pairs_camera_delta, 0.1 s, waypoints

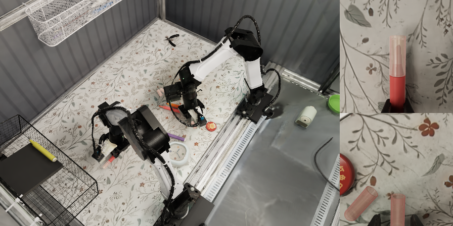R 104 38 1140, 16 76 62, -91 36 -21, 30. L -226 171 1049, -19 76 62, -81 -48 34, 14. Camera 998, 0 -55 -84

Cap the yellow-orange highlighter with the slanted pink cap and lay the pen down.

R: position x=-2 y=+6 z=+6 rotation rx=-0.2 ry=-0.5 rz=+1.2 grip=+1 | L: position x=+0 y=+4 z=+9 rotation rx=+0.7 ry=-0.3 rz=+0.2 grip=-14
